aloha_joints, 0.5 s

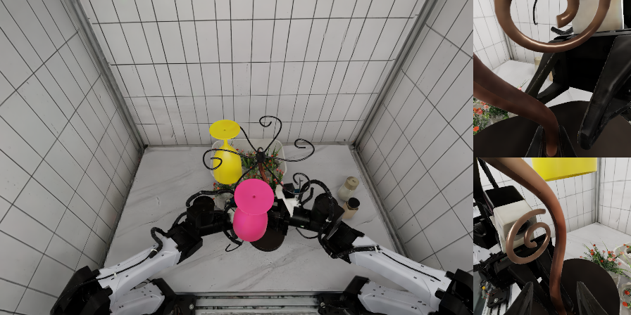R joints 40 61 32 24 -32 11, 212 -10 277, 31 95 -7, 93 -31 -20, 43. L joints -41 63 33 18 29 4, 213 3 243, 31 -93 -19, -95 -31 2, 11. Camera -129 53 905, 66 1 -75, 0 -100 -2
[-0.715, 1.103, 0.573, 0.321, 0.499, 0.078, 0.11, 0.704, 1.060, 0.562, 0.426, -0.554, 0.184, 0.46]

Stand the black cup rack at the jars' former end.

[-0.660, 1.019, 0.547, 0.268, 0.547, 0.088, 0.00, 0.447, 0.757, 0.498, 0.155, -0.716, 0.131, 0.47]
